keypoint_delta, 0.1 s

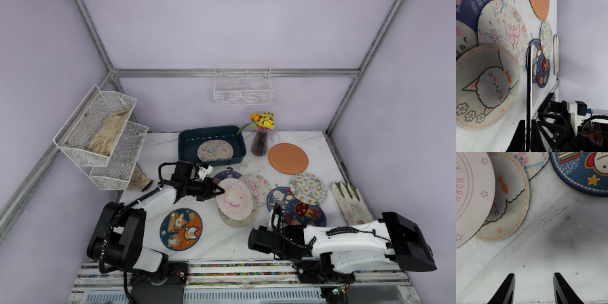R 133 801 249, -18 86 48, 91 32 -24, 39. L -26 739 401, 87 47 13, 48 -87 -9, 3. Camera 877, 0 77 64, 100 0 0

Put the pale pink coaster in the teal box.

R500500500504501499496498501 L499496502500500499505493499
